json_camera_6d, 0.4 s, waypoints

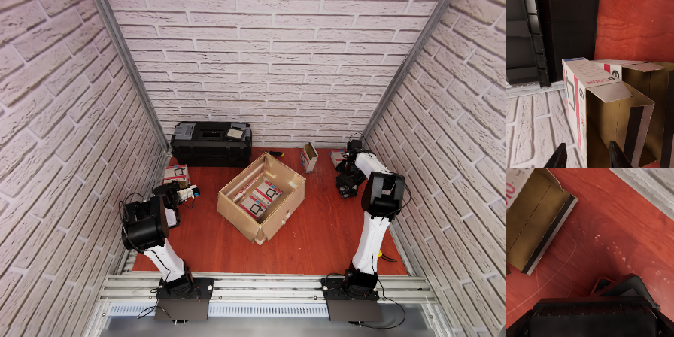R 496 44 1042, 31 40 87, 62 61 -50, 90. L -365 81 965, -17 -49 86, 5 86 50, 35. Camera 893, 2 -63 -78
{"right": {"position": [0.496, 0.044, 1.042], "rotation": [0.722, -0.690, 0.057, 0.619, 0.607, -0.498], "gripper": 0.090}, "left": {"position": [-0.365, 0.081, 0.965], "rotation": [0.984, -0.126, 0.124, 0.048, 0.865, 0.500], "gripper": 0.035}}

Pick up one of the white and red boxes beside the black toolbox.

{"right": {"position": [0.484, 0.039, 1.011], "rotation": [0.639, -0.757, 0.136, 0.718, 0.524, -0.458], "gripper": 0.049}, "left": {"position": [-0.365, 0.081, 0.965], "rotation": [0.984, -0.126, 0.124, 0.048, 0.865, 0.500], "gripper": 0.034}}
